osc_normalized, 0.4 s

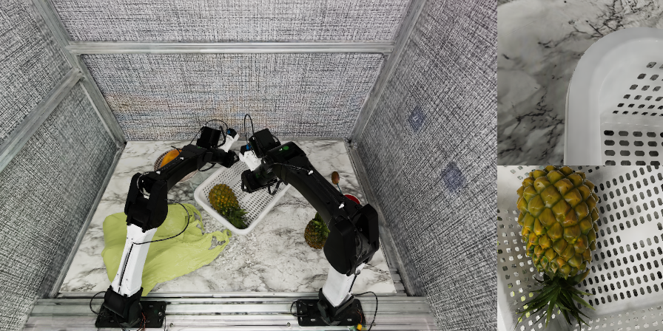R 338 -60 202, 22 41 -89, 50 -83 -26, 42. L 554 -3 99, 47 -59 -66, -63 -74 21, 18. Camera -125 -58 868, 64 0 -77, -1 -100 0

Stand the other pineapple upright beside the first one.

[0.015, 0.005, 0.004, 0.027, 0.004, -0.026, 0.11, -0.006, 0.012, -0.006, 0.008, 0.015, 0.010, 0.69]
